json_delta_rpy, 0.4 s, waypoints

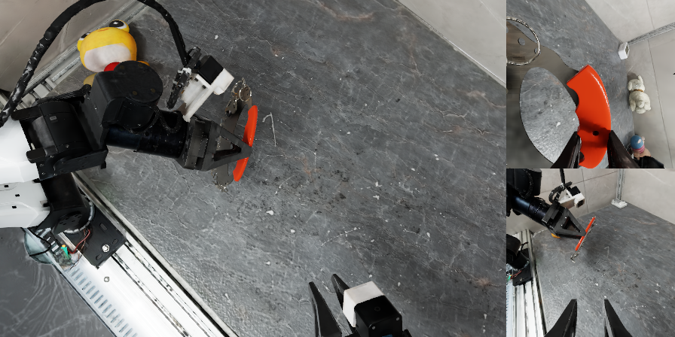R 195 -72 260, 38 84 -40, 88 -45 -12, 25. L 260 143 175, 59 -66 -46, -6 -61 79, 28. Camera 145 -2 750, 19 18 -97, 70 -71 0

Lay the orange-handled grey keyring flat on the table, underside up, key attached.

{"right": {"position": {"x": 5.0, "y": -16.7, "z": 9.8}, "rotation": {"roll": -2.2, "pitch": -0.5, "yaw": -9.1}}, "left": {"position": {"x": 20.8, "y": 43.5, "z": -10.4}, "rotation": {"roll": 14.3, "pitch": 11.2, "yaw": 14.2}, "grip": 0.00}}
